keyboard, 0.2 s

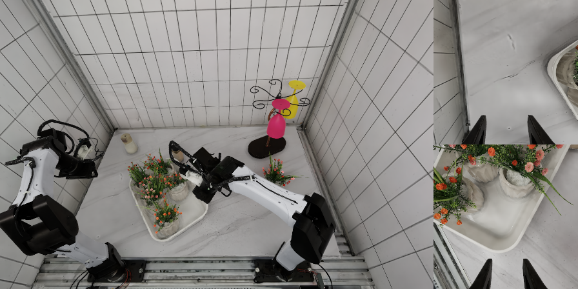R -82 685 356, -40 90 17, 49 5 87, 33. L -530 670 433, 0 97 25, 100 0 0, 42. Camera 862, -3 76 65, 100 4 0

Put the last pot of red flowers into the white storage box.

R> d49 r1 w22 e5 l3
